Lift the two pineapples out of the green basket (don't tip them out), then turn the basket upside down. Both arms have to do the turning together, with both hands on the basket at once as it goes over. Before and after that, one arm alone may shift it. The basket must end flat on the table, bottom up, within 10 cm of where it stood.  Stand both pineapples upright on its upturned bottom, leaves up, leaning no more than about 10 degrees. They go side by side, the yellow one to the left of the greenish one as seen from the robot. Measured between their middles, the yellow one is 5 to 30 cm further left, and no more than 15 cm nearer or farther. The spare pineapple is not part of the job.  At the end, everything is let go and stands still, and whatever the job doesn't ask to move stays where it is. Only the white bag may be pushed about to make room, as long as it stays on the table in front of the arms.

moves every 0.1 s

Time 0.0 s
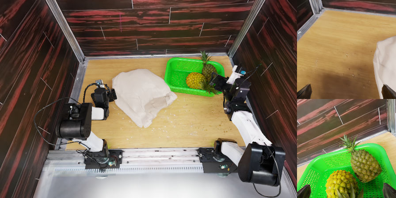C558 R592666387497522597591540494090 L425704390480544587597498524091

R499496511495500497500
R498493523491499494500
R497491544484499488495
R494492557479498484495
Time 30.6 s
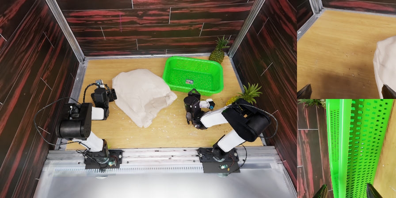C558 R563698382525527593498596473048 L425704390480544587597498524091

R498497531502496503500
R495495531503495503500
R495494522503496503460
R494494515502496502460
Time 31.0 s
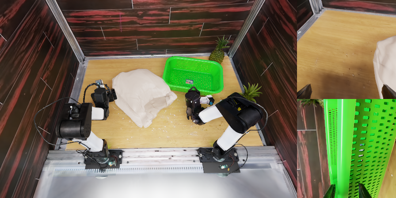C558 R563699389524526594496596474020 L425704390480544587597498524091

R493492509502496502472
R495498506500496500488
R496498505500497500489
R496498505500497500489
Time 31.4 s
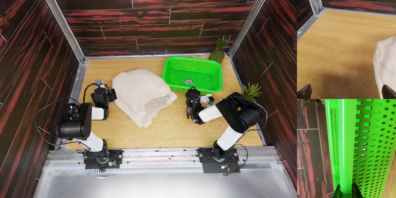C558 R563698390522526594496597475011 L425704390480544587597498524091

R496491505
R496484504
R498475502
R500466500502500500490
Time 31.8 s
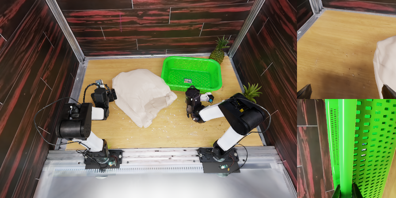C558 R562697391520527594497596473011 L425704390480544587597498524091

R501462501503501501490
R501460502505501502490
R501468503505502502490
R501476502505502503490
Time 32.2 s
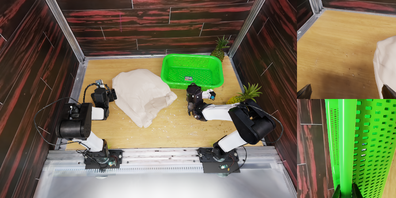C558 R561690391519528594500596471011 L425704390480544587597498524091

R501482502505502503490
R501482502506502504490
R501480503507502504490
R501479503507502505490
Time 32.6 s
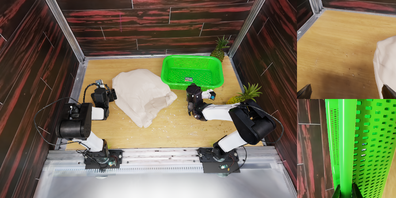C558 R562690390520529594501595470011 L425704390480544587597498524091

R501480503507502505490
R501482503506502504490
R501488502505502503490
R502494501503502502490
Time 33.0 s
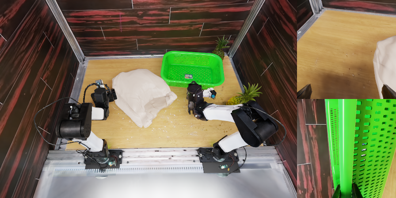C558 R561686391519525595498597475011 L425704390480544587597498524091

R502497500502502501490
R502499500
hold
hold
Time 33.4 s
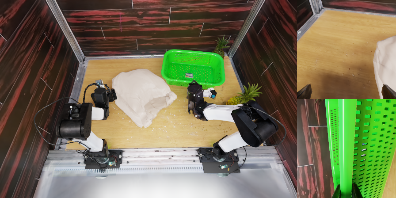C558 R562685391521524595497597477011 L425704390480544587597498524091

R500502500
R500503500
R500503500
R500503500
R500503500
R499503500
R500503500
R500503500
R500503500
R499503500
R500503500
R500502500
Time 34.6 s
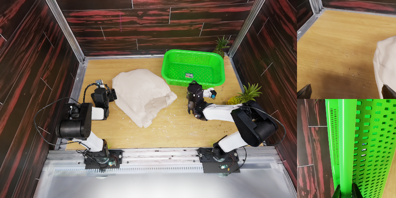C558 R562685391521524595497597476011 L425704390480544587597498524091

hold
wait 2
R501490501 L498490500500500499500
R503479503500499501490 L497479500501500497500
R511462507503497502490 L492465497503502490494
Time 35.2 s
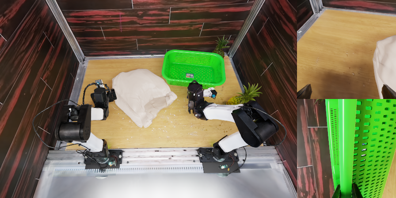C558 R563683392521524595497597476011 L425701389480545587597497523089

R518447511506495503490 L486454495505503483494
R521437515509487503490 L485456490505506475492
R518435517510479502490 L493464485504511470495
R499444514509469501490 L508470486502516466493
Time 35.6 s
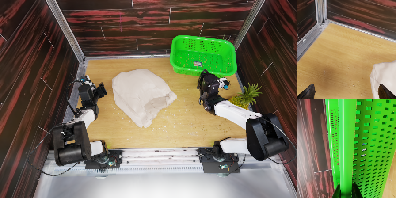C558 R575665397517515597492599486011 L416686387489539592594475522080

R478451510507461500490 L520470489501519464500
R458460505505455499490 L535462496500521463494
R448464500504452499490 L543456500500522463500
R447465494505453500490 L549452502498523464493
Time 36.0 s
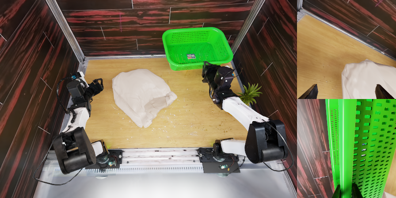C558 R570655401483512598495599487011 L423675387517535592583445506073

R449466491505454500490 L550451502496523464495
R451469489504454500490 L551450501494523465493
R453472489504454500490 L552451501492523465495
R456474486504455500490 L552452499490524466493
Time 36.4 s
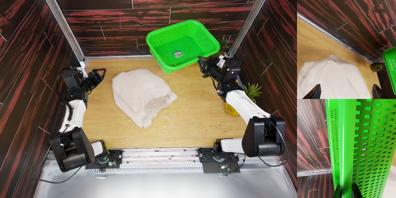C558 R560647401448508585498599489011 L436658389544526586561421492065

R458475483504455500490 L549450498490524466495
R460474480505455500490 L546446497489524468493
R461474478505455500490 L544443496488525469495
R462475475505456500490 L543439496487526472493
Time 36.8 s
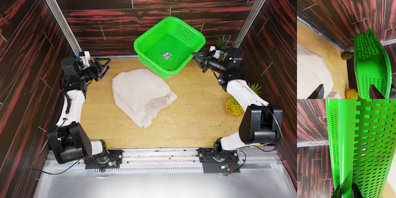C558 R550640400420504559500600492011 L448642391568515572533406489056

R463478473504456499490 L541438495486526474495
R467481471503458499490 L538443494486525478493
R470484471502460499490 L535448492485525480495
R475490472501466500490 L529459491487521485500
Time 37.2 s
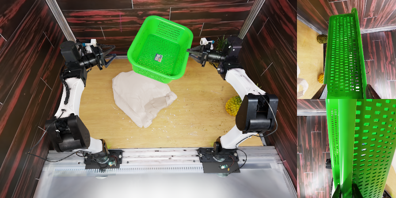C558 R542633397404502529502600499011 L459625392584505554509401495049

R479494473499470500490 L523465491489519488500
R486499478498479500490 L515477492493513493500
R491499483498486500490 L509486493496508496500
R494500487497491500490 L505493495498505498500
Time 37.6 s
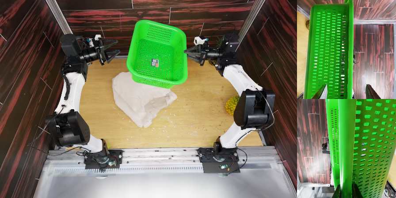C558 R539632394401502513502600500011 L463619391590502544501400502049

R495500489497493500490 L504494496500504499500
R495500491497494500490 L503494497501503500500
R495500492497494500490 L503495498
R496500493498495500490 L503496498
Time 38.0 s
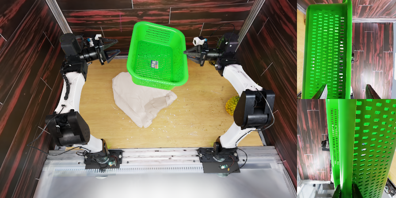C558 R538632392400502509502600500011 L463618390591501542500400502049

R498500496498497500490 L502498499
R499502498
hold
hold
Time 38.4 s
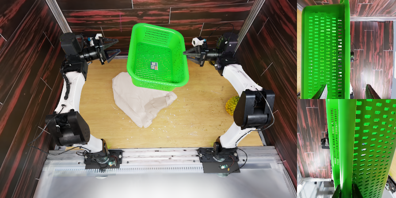C558 R538632391400502507502600498011 L464617390591501541501400502049

hold
hold
L510501500500506500500
L521501499500512500500
L532501499499519500500
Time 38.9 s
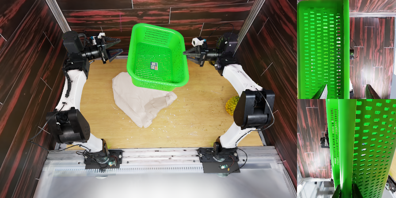C558 R538632391400502507502600498011 L468617391594501535501400502049

L537502497500522500500
L534501496500521500500
L530501494500519500500
L517500495500513500460
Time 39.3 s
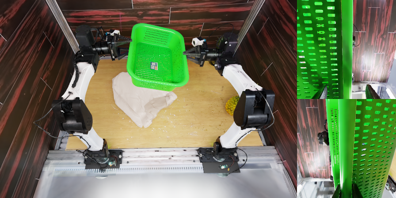C558 R538632391400502507502600498011 L479618391599501514501400502039

L507500496500507500460
L505500494500504500471
L504498494500503500487
L504499494500503500488
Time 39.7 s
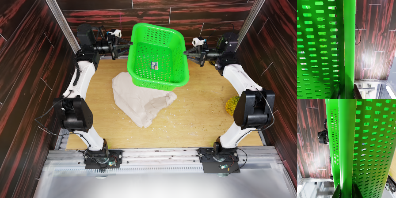C558 R538632391400502507502600498011 L479618392599501512501400502014

L504499494500503500488
L504498494500503500490
L504498494500503500490
L504498494500503500490
L504498494500503500490
L504498494500503500490
L504499494500503500490
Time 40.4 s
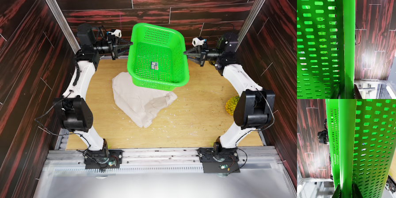C558 R538632391400502507502600498011 L479618392599501512501400502014

L504498494500503500490
L504498494500503500490
R499500501506500499490 L504499493506503500490
R499500503512499499490 L504499491512503501490
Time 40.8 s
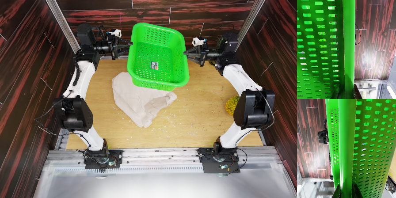C558 R538632391400502507502600500011 L479618392599501512501400499014

R499500504518499499490 L504499490518503501490
R499501505522499499490 L504500488522503502490
R499500506527499498490 L504500486526503502490
R498498506531499498490 L504499484530503502490
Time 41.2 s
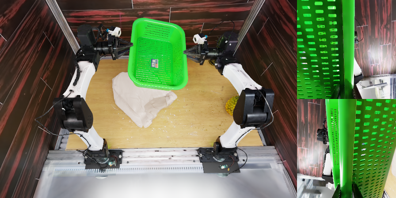C558 R538632393400502508503598519011 L479619391599501511503402480014

R498497507535499497490 L504499482534503503490
R498496507539498497490 L504499481538503503490
R497494507544498497490 L504499480543503504490
R497496507547498497490 L504501479546503504490
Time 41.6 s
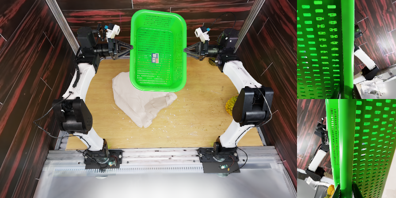C558 R539630396400501508506586551011 L479620389599501511507415448013

R497495507552498497490 L504503479551503504490
R497493507556498496490 L504504479555503504490
R497490506561498496490 L504503480560503505490
R497487505565498496490 L504502481564504505490
